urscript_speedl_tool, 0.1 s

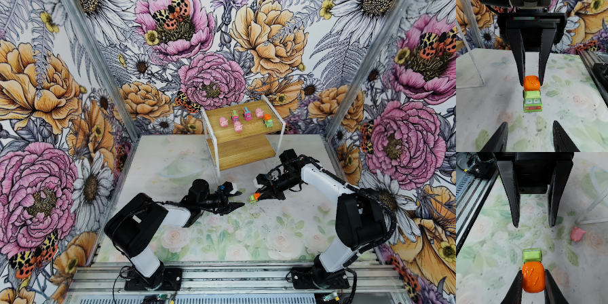R 134 746 399, -75 64 -13, -18 0 98, 24. L 54 753 386, 96 21 19, 19 1 -98, 44. Camera 893, 1 77 64, 100 -1 0

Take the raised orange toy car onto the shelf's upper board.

speedl(in_tool([0.000, 0.000, 0.000, 0.00, 0.00, 0.00]), a=5) # right
rq_move(201) # right
speedl(in_tool([0.002, 0.013, 0.059, 0.18, -0.02, 0.00]), a=5) # left
rq_move(131) # left
